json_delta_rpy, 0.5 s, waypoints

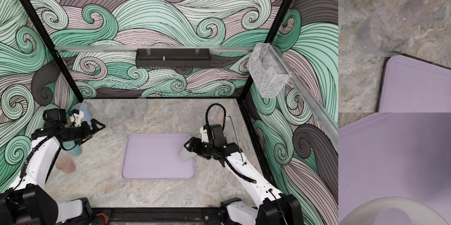R 273 -164 136, 44 50 -74, -8 -80 -59, 75. L 326 291 203, 57 -43 -70, 16 -78 61, 96. Camera -129 -58 877, 65 0 -76, 0 -100 -1

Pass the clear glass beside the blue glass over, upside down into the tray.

{"right": {"position": {"x": 44.7, "y": 64.8, "z": 46.4}, "rotation": {"roll": 25.1, "pitch": 7.3, "yaw": -6.4}, "grip": 0.62}, "left": {"position": {"x": 12.5, "y": -86.7, "z": 7.2}, "rotation": {"roll": -23.2, "pitch": -4.7, "yaw": -8.0}, "grip": 1.00}}
